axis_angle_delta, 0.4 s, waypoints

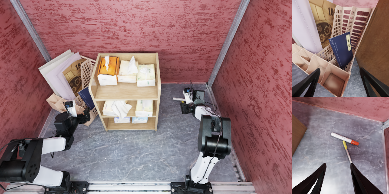R 462 -340 93, 67 9 -74, 23 -97 9, 63. L 394 303 146, 97 -2 -25, 0 -100 10, 93. Camera -139 -87 905, 64 1 -77, 1 -100 0

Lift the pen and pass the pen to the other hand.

right position: 1.3 -1.4 -2.0; rotation: -0.17 0.89 0.41 17.6; gripper: 5.2
